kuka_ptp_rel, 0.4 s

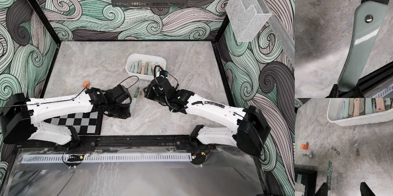R joints 50 65 38 -16 11 57, 234 -68 150, 61 44 -66, 1 -83 -55, 44. L joints -59 77 46 -38 7 -47, 129 44 88, 8 -38 -92, -25 -90 34, 20. Camera -174 -45 847, 47 -2 -88, -1 -100 1

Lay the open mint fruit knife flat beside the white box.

R: PTP_REL {A1 -13.47, A2 30.61, A3 36.08, A4 -29.72, A5 -3.37, A6 -16.50}
R: GRIP(44.8)
L: PTP_REL {A1 -4.57, A2 18.62, A3 12.47, A4 -8.97, A5 -4.05, A6 -21.48}
L: GRIP(0.0)
